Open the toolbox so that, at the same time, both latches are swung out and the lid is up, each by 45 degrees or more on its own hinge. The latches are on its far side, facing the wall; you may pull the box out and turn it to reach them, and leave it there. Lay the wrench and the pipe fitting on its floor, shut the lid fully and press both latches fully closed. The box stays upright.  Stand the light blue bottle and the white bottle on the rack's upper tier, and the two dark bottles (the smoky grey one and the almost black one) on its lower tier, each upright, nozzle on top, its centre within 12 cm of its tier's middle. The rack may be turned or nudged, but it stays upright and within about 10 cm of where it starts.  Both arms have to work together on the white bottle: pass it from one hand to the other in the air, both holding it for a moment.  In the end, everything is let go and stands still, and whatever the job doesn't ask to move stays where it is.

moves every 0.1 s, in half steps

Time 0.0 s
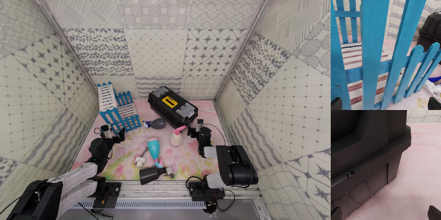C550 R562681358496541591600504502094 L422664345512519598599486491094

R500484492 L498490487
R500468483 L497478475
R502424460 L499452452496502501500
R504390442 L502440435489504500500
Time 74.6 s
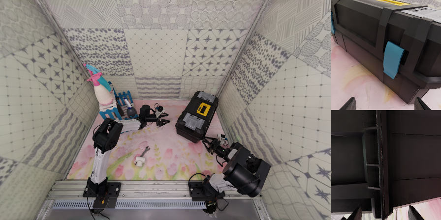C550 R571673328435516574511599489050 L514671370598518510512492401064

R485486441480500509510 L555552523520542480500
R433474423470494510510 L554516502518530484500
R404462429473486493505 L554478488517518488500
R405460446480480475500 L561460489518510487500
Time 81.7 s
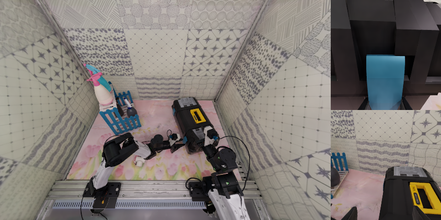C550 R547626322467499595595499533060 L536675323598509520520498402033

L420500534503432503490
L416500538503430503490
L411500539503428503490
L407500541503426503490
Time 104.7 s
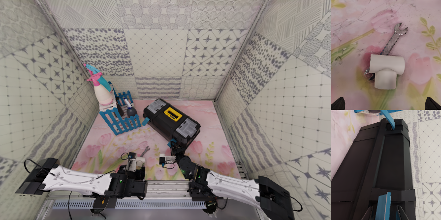C550 R515661317460520590507403524024 L461677289506576565600498492088

R499494501500498503500 L500510506
R496488501 L502518516500502500500
R496472504500494511500 L506542537499504499500
R494456506499492516500 L515558554500508494500
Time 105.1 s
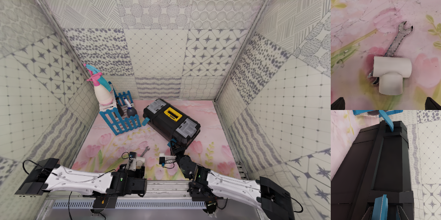C550 R514660317458520589507404525024 L459682292504576565600503491088

R500444508499490524492 L525568563500510492500
R502424513499492533492 L539566560498514487500
R504414516502496538495 L549550550498514484500
R506412517503500540500 L551540539498512484500
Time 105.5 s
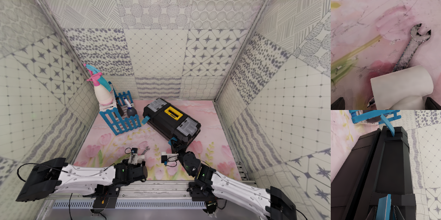C550 R515656318452520585513405530017 L458692301504576565599505489088

R504428513505502532483 L546522522498510487500
R502440510505502527483 L538510512498506487500
R502450507506502523488 L530502507498504487500
R497464503504502516489 L521502504497502489500
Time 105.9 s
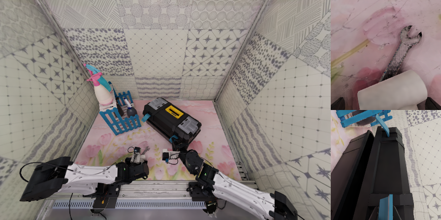C550 R516651319452516586520406529012 L461694302508575565599503485088

R496470501504500513490 L517504503497500492500
R496472501504500513490 L514504503497498492500
R497472503504500513490 L511504503498498493500
R496472501504500513490 L509502503
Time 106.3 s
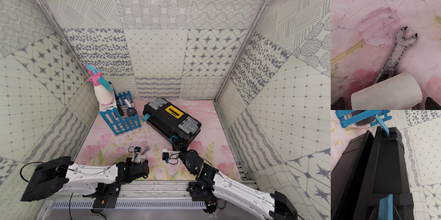C550 R516651319452516586521406529012 L463694303510576565599500485088

R499464504500500514490 L504502501497500497460
R500458506497500517490 L501502501499500499460
R507438513488500524490 L500500500500500500460
R514426517481498529490 L499500499500500500460
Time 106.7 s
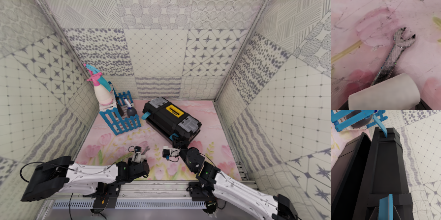C550 R517645321452516586528410532011 L463694303511576564599498485066

R521416521475496531490 L499488499500500503460
R523418522471496530490 L499474499500500503460
R524424524468492530490 L499440501
R526426528469492531490 L503406506
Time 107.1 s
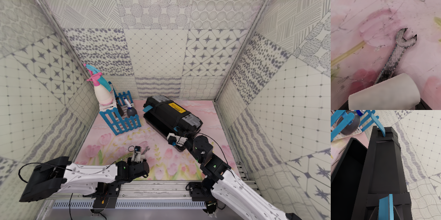C550 R522632327451522584543422545011 L463691303510576564599500485066

R529432531469490531490 L523384534503496500490
R530436532471490530490 L532388559504494507490
R532442536471490530490 L544406593502492516490
R533446538471490530490 L554422611502496521490
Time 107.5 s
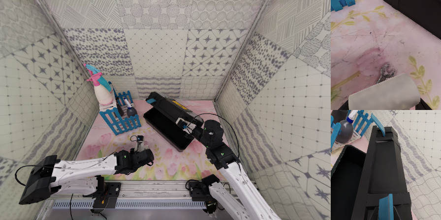C550 R530622335448528581555439557011 L471673315507575566600498491066

R534452542472490529490 L562432625499500518490
R536456543472488529490 L569430629499504513490
R539462546473488527490 L569434632499510507490
R540468548475488526490 L571438633499512504490
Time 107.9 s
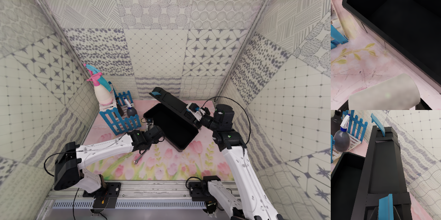C550 R539614345443532576564459565011 L483663338503575566600502493066

R540476548476488524490 L570454638497518503490
R542480549476488524490 L572466641497520500490
R536488543479488521490 L567482629496524499490
R530492538480488520490 L562492614496524496490
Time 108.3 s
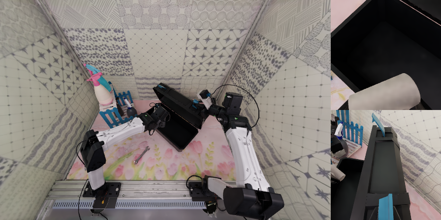C550 R548611355439534572569477569011 L493659362507575566599501488066

R516498521486490514490 L549498579497522497490
R506500511489490511490 L537498553497518497490
R496502499494490506490 L524494524499514499490
R491502494496490504490 L517488511500510497490
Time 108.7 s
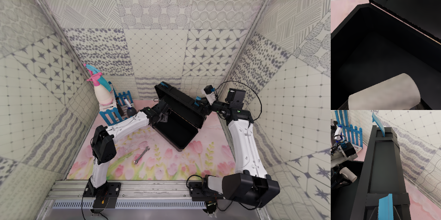C550 R551610359437534570569484570011 L498661370512576563598500480066

R489502489499490504490 L510488504500506497490
R489502489500490503490 L509486506
R487502487500490503514 L507486504
R486502489500490503511 L507484507
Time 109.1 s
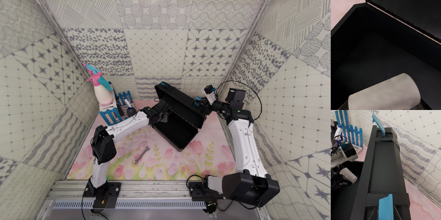C550 R551609359436533569569484571017 L498660370514577563598500479066

R486504489499490501509 L506488506
R494518492494496500500 L503494506
R500526494490500499500
R503526494490502499500 L500504500
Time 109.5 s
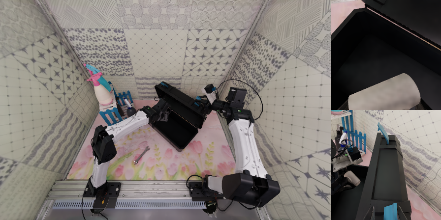C550 R550607358433530568566482573022 L499659371515576563598499478066

R503526494489502500500
R501526496489502500500
R501522496492502500500
R501518499492502500500
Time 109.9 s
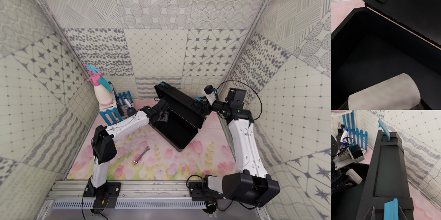C550 R550609358433532567566484573022 L499659371515576563598499478066

R503512500494502500500
R503506500
R503502503
hold
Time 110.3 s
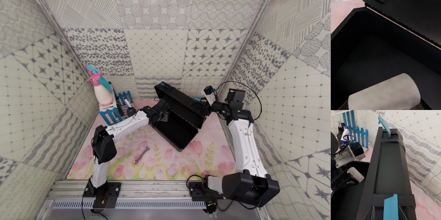C550 R550610357433533566566486574022 L499659371515576563598499478066

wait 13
R500496500
hold
hold
L494500509
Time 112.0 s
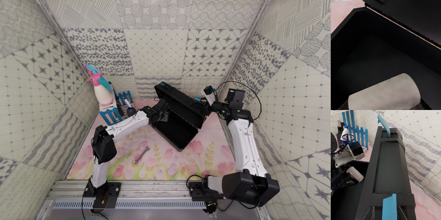C550 R550611358433534567566486573022 L499659371515576563598499478066

L489502517500502500490
L485514538501506501490
L481526557501508501490
L491552567503506500490
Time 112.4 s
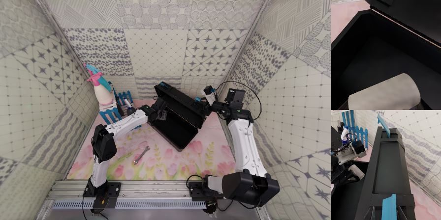C550 R550610358433533567566486573022 L495661375514577562598500478066

L508572566501506499490
L522584558503506497490
L528584552504508496490
L526580548507506493490
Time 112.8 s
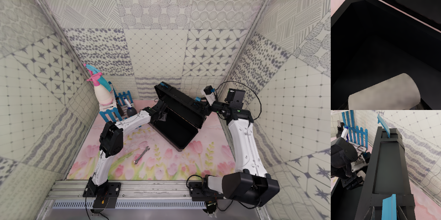C550 R550610358433533567566486573022 L496676383514578561597501476066

L520578545507504493490
L513572535506502494490
L510568527504502496490
L507554518
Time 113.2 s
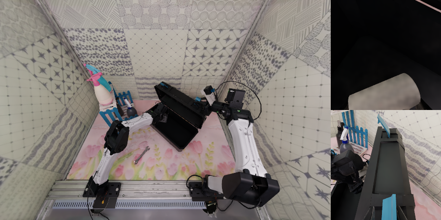C550 R550610358433533567566486573022 L498687387515577562597500476066

L507542515
L504528513
L502518510
L499516507
